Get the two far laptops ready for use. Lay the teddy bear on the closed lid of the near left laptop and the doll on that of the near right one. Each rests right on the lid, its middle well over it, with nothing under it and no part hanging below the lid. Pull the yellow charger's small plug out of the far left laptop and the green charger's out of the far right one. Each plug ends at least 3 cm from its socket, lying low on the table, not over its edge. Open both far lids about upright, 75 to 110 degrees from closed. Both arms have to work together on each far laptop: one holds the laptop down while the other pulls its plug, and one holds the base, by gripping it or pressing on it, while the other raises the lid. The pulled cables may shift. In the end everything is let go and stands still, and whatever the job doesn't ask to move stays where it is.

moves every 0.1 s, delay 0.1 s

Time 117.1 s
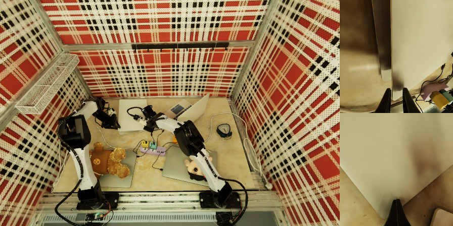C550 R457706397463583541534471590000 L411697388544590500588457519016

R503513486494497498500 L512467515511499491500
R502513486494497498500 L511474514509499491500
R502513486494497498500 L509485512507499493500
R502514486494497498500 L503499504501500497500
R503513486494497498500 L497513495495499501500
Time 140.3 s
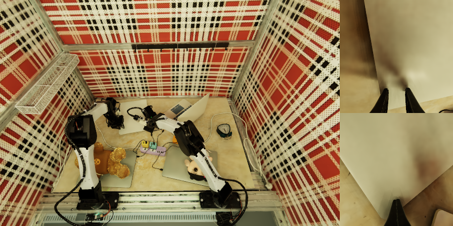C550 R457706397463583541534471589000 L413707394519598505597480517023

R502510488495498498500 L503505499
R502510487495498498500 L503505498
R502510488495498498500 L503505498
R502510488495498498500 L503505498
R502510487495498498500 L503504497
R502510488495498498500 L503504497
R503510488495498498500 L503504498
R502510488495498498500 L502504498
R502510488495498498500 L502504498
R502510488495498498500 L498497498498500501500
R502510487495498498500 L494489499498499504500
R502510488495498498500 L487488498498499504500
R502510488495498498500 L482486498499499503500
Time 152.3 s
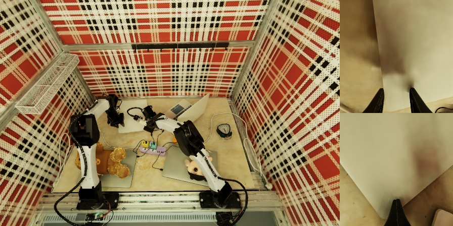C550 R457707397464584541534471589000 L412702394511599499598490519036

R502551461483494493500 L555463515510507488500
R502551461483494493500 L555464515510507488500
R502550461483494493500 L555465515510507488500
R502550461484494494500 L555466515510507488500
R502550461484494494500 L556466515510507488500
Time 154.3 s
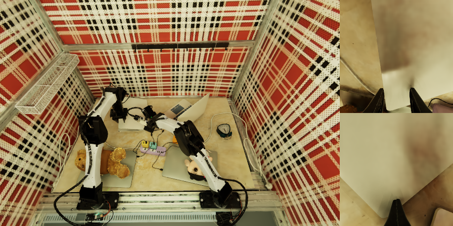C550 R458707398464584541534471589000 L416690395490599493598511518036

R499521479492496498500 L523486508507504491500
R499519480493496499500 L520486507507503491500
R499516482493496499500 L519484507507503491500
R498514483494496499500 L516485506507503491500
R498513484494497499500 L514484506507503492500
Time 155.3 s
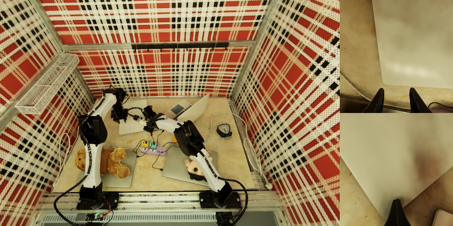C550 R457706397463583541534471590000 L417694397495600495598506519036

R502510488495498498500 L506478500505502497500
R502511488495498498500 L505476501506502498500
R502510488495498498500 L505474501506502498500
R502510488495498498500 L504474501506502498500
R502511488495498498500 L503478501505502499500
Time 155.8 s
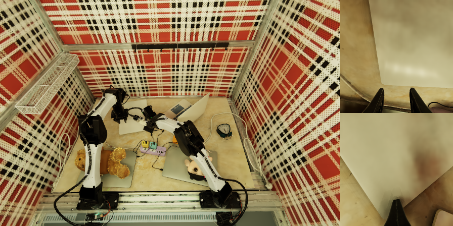C550 R457706397463583541534471590000 L417693397496600496598505518036

R502510488495498498500 L502487500
R502510488495498498500 L500497499
R502510488495498498500 L499503499
R502510488495498498500 L499504499
R502511488495498498500 L499504499
R502510488495498498500 L499504500
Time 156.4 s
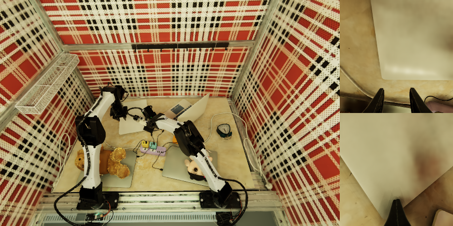C550 R457706397463583541534471590000 L418687397497600501599503517036

R502511488495498498500 L500504500
R502511488495498498500 L500504500
R502510488495498498500 L500503501
R502510488495498498500 L500503501
R502511488495498498500 L500504501
R502510488495498498500 L500504500
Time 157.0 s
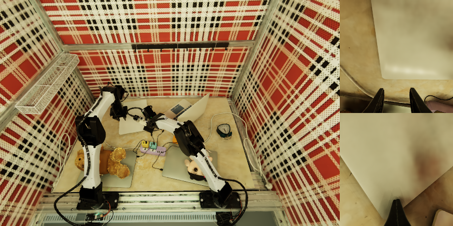C550 R457706397463583541534471590000 L418687397497600500599503517036

R502510488495498498500 L500504500
R502511488495498498500 L500503500
R502511488495498498500
R502510488495498498500
R502510488495498498500
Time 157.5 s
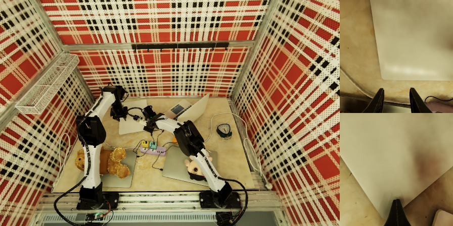C550 R457706397463583541534471590000 L418688397497600499599503517036

R502511488495498498500 L497499503508499499500
R502510488495498498500 L494498506515498498500
R502511488495498498500 L491494508523498498500
R502511488495498498500 L491478520532497497500
R502510488495498498500 L490470530538497496500
R502511488495498498500 L487471534539496496500
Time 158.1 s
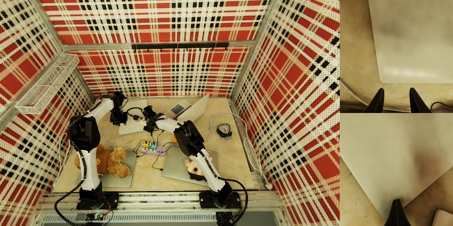C550 R457706397463583541534471590000 L417694392498600509599501517036

R502511488495498498500 L486476534538496497500
R502510488495498498500 L487478532537496497500
R502511488495498498500 L488477532537496497500
R502511488495498498500 L487474532538496497500
R502510488495498498500 L486474531539496497500
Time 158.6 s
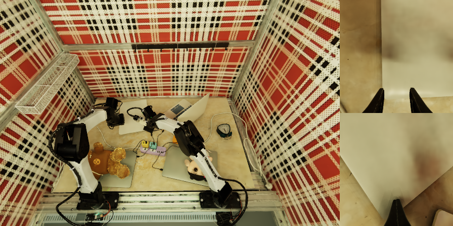C550 R457706397463583541534471590000 L413694395500592540598491519036

R502510488495498498500 L486476529540496497500
R502510488495498498500 L487481527532497497500
R502510488495498498500 L489483526525498498500
R502511488495498498500 L491483525520498499500
R502510488495498498500 L493491519515499499500
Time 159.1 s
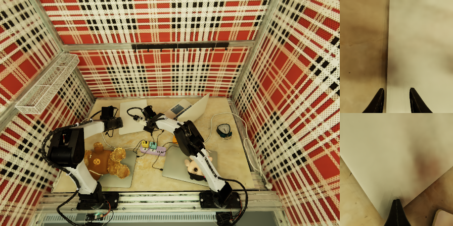C550 R457706397463583541534471590000 L410697399500578563597484519036

R502510488495498498500 L495496512510499500500
R502511488495498498500 L494502509508499500500
R502511488495498498500 L494502508507499500500
R502511488495498498500 L494503507506499500500
R502510488495498498500 L494500507506499500500
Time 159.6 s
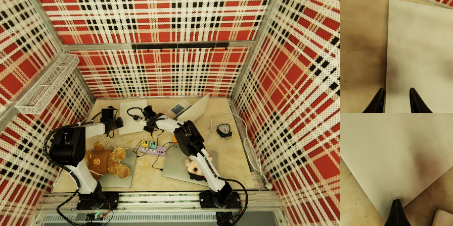C550 R457706397463583541534471590000 L409699401501574567597483518036

R502510488495498498500 L494498507506499500500
R502511488495498498500 L494499506506499500500
R502511488495498498500 L494501506506499500500
R502510488495498498500 L494503505505499500500
R502511488495498498500 L494501505505499500500
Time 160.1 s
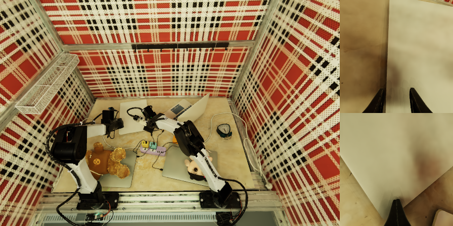C550 R457706397463583541534471590000 L409702401501574568597483518036

R502511488495498498500 L494496506506499500500
R502511488495498498500 L494493506506499500500
R502510488495498498500 L494493506506499500500
R502510488495498498500 L494493505505500500500
R502511488495498498500 L495494505505500500500
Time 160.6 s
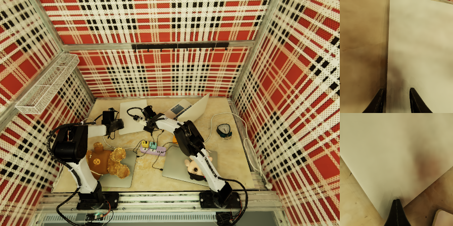C550 R457706397463583541534471590000 L409703402500573568597482518036

R502510488495498498500 L496494504504500500500
R502510488495498498500 L498495503503500500500
R502510488495498498500 L500495502
R502510488495498498500 L500497501
R502510488495498498500 L500497500
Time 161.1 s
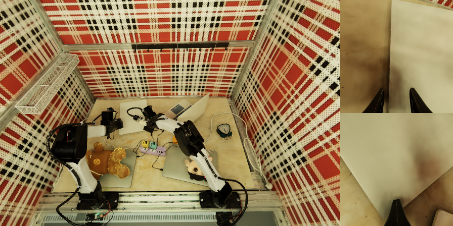C550 R457706397463583541534471590000 L408702403500571571597482518036

R502511488495498498500 L500498500
R502511488495498498500
R502510488495498498500
R502511488495498498500
R502511488495498498500
R502511488495498498500
R502511488495498498500
R502510488495498498500
R502510488495498498500
R502510488495498498500 L500502500
R502511488495498498500 L500506500
R502511488495498498500 L500510500
R502510488495498498500 L500513500
R502510488495498498500 L500514501
R502511488495498498500 L500516501
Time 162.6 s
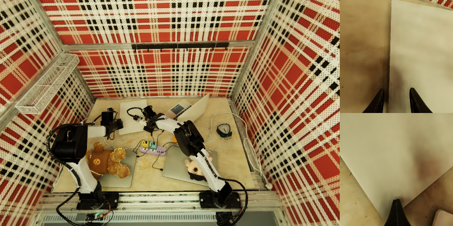C550 R457706397463583541534471590000 L408702402500570571597481518036

R502511488495498498500 L500517501
R502510488495498498500 L500517500
R502510488495498498500 L499516500
R502511488495498498500 L499515499
R502510488495498498500 L499516497497500500500
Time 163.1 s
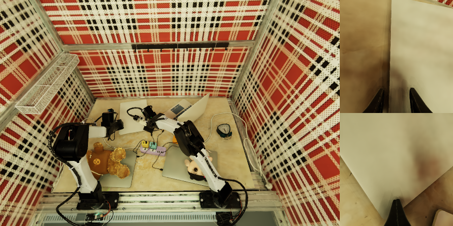C550 R457706397463583541534471590000 L408705403501570572597481518036

R502510488495498498500 L500516496497500501500
R502510488495498498500 L500515497497500501500
R502510488495498498500 L500515497497500500500
R502510488495498498500 L500513498
R502510488495498498500 L500512498
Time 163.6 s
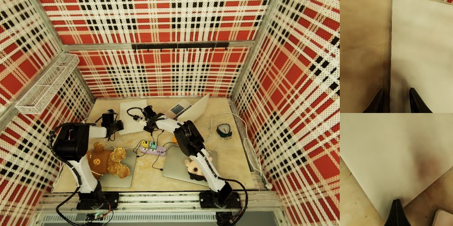C550 R457706397463583541534471590000 L408706402500570571597481518035

R502511488495498498500 L500512498
R502511488495498498500 L500512498
R502511488495498498500 L500511498
R502511488495498498500 L500508498
R502510488495498498500 L500508497
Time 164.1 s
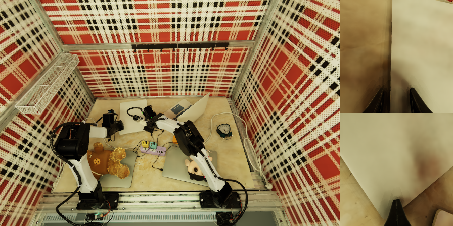C550 R457706397463583541534471590000 L408707403501570571597481518035

R502510488495498498500 L500508496497500501500
R502511488495498498500 L500507496497500501500
R502510488495498498500 L500507495497500500500
R502511488495498498500 L500507495496500500500
R502510488495498498500 L501507495497500500500
R502510488495498498500 L500507495497500500500
R502510488495498498500 L500507495497500500500
R502511488495498498500 L500507495497500500500
R502511488495498498500 L500506496497500500491
R502511488495498498500 L500506497497500500491
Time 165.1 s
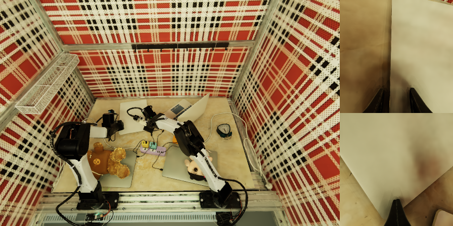C550 R457706397463583541534471590000 L408707403501569572597481517034

R502510488495498498500 L501505498497500501494
R502510488495498498500 L502505499
R502511488495498498500 L505504499498500501500
R502510488495498498500 L506503500498500500500
R502510488495498498500 L507502500499501500500
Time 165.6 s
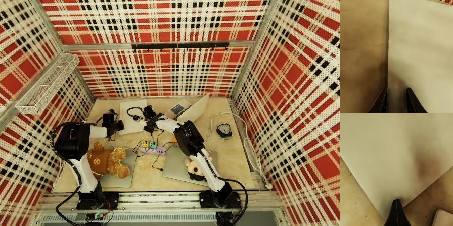C550 R457706397463583541534471590000 L409707403502570572597480516027

R502510488495498498500 L511502501499502499500
R502510488495498498500 L513501502500503499500
R502510488495498498500 L515499503500503498500
R502511488495498498500 L516498504501504498500
R502511488495498498500 L516497504501504498500
R502510488495498498500 L515497504502503498500
R502510488495498498500 L514496505502503498500
R502511488495498498500 L513495506503503499500
R502511488495498498500 L511494506503502499500
R502510488495498498500 L511494506503502499500
R502510488495498498500 L512494506503502499500
R502510488495498498500 L512494506503502499500
R502511488495498498500 L512494506503502499500
R502510488495498498500 L512494506503502499500
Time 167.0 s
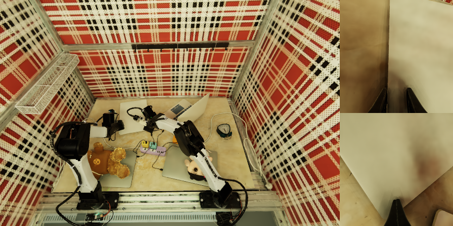C550 R457706397463583541534471590000 L409707403502570571597480517027

R502510488495498498500 L512494506503503499500
R502511488495498498500 L512494506503503499500
R502511488495498498500 L512494506503503499500
R502511488495498498500 L512494506503503499500
R502510488495498498500 L512494506503503499500
R502510488495498498500 L512494506503503499500
R502511488495498498500 L512494506503503499500
R502510488495498498500 L512494506503503499500
R505523482492498496500 L518489511505505497500
R509536476489498493500 L525484515507507496500
R509544471487497492500 L530478519510509494500
R509551466484496491500 L535472523513511493500
R508552465484496491500 L535467526514511493500
R506553463484495491500 L536463529516511493500
R506553463484495491500 L536461528516511493500
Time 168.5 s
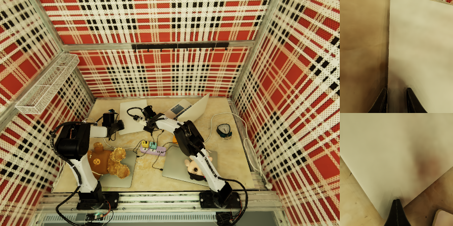C550 R457706397463583541534471590000 L409707403502570571596480517027

R506553464484495491500 L536460528516511493500
R506553464484495491500 L537459527516511493500
R506553463484495491500 L537457527516511493500
R506553463484495492500 L538455526516512492500
R506553463484495492500 L539452526516512492500
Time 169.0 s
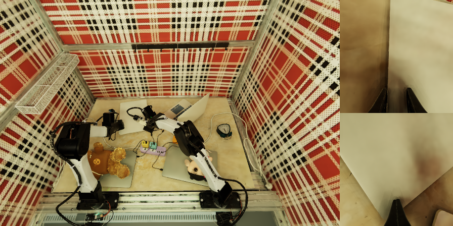C550 R457706397463583541533471590000 L409707403502571570596480518027

R506552463484495492500 L540450525516512492500
R506552463484495492500 L541448524516512492500
R506553463484495492500 L542446524516513492500
R506552463484495492500 L541446524517513492500
R506552463484495492500 L541446524517512492500
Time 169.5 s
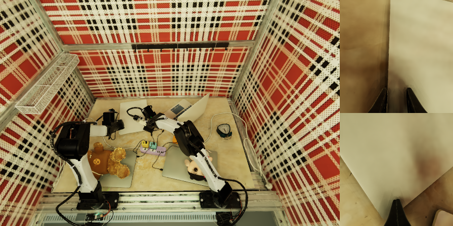C550 R457706397463583541533471590000 L409707403502572569596481518027

R506552463484495492500 L542446524517512492500
R506552463484495492500 L541446524518512492500
R506552463484495492500 L541446524518513491500
R506553463484495492500 L542446524518513491500
R506552463484495492500 L542444523517513491500
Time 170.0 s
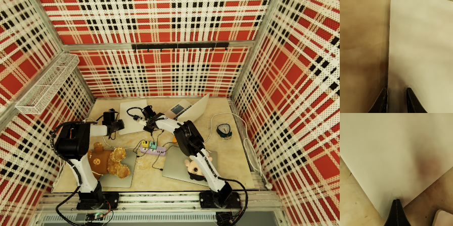C550 R457706397463583541533471590000 L409707403501573569597481518027

R506552463484495492500 L542444523517513491500
R506552463484495492500 L541444523518513491500
R506553463484495492500 L542445523518513491500
R506552463484495492500 L542445523518513491500
R506552463484495492500 L542445523518513491500
R506552463484495492500 L542445523518513491500
R506552463484495492500 L542445523518513491500
R506552463484495492500 L541445523518513491500
R506552463484495492500 L542445523519513491500
R506552463484495492500 L541445523519513491500
R506552463484495492500 L542445523518513491500
R506552463484495492500 L542445523518513491500
R506552463484495492500 L542445523518513491500
R500500500500500500500 L500500500500500500500
hold
R499502499 L502498501
R500503497 L503497501
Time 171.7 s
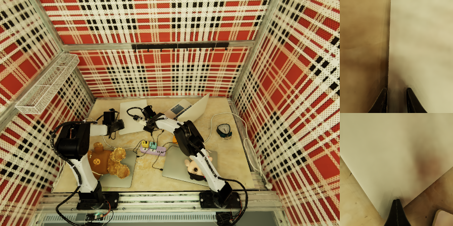C550 R457706397463583541533471590000 L409707403501574568597482519027

R505517492495498497500 L513489506505504497500
R509531486490497495500 L523480510510507496500
R509531486490497495500 L523480510510506496500
R509538482489497494500 L529472513512509494500
R509547477487496493500 L536464517513511492500
R508548476487496493500 L537460518514512492500
R506550474486495493500 L538456520515512491500
R507550474486495493500 L538455520515512491500
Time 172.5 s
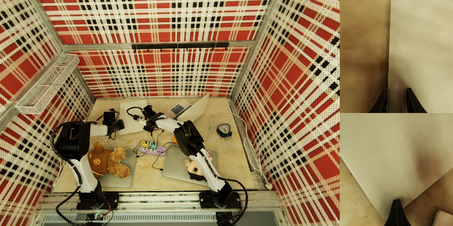C550 R456706397462584540533472590000 L409707403500573568597482519027

R508550473486496493500 L538454520515512491500
R509550473487496492500 L538453520515512491500
R510550473487496492500 L538452520515512491500
R510550473487496492500 L539450520515512491500
R510550473487496492500 L539449519515512491500
R509550473487496492500 L539448519515513491500
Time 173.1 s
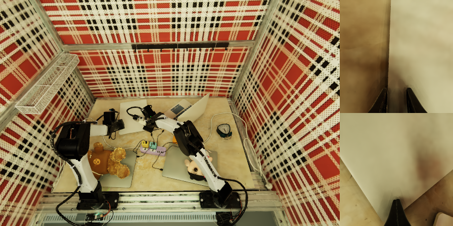C550 R456706397462584539533472590000 L409707403500573568597482519027

R509550473487496492500 L539447519515513491500
R509550473487496492500 L540445519515513491500
R509550473487496492500 L540445519515512491500
R509550473487496492500 L540444519516512491500
R509549473487496492500 L540444519516513491500
